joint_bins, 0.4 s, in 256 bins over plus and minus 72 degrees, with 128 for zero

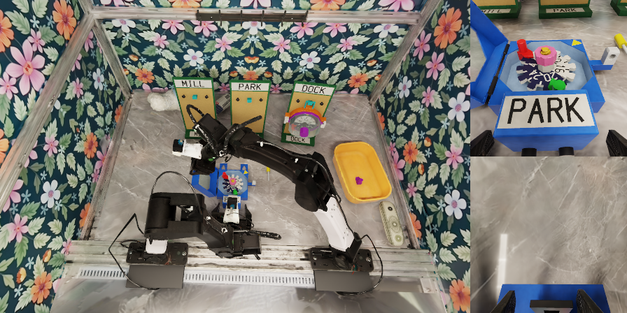R joints 57 128 119 -49 -20 -26, 262 195 163, -1 60 -80, 100 -2 -3, 52. L joints -88 106 34 -7 -67 -77, 166 60 34, 92 -2 -39, -4 -100 -3, 91. Camera -187 37 990, 51 2 -86, 3 -100 0

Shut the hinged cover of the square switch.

128 128 128 128 128 128 147 132 129 126 140 129 138 254
